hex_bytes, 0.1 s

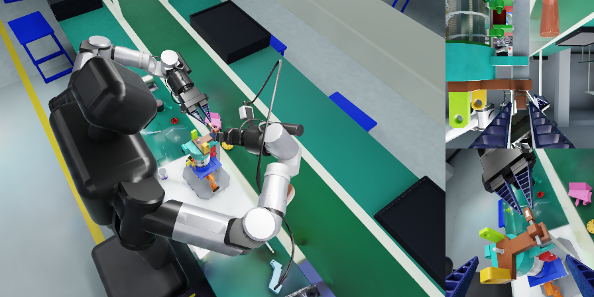R 0 859 605, -61 53 59, 78 53 34, 102. L -60 905 697, 55 39 -74, 79 2 61, 22. Camera 1228, 0 84 53, 100 0 0

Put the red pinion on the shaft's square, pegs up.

7AA7827BA84B7FD74C01880A7FD760800800800BFB
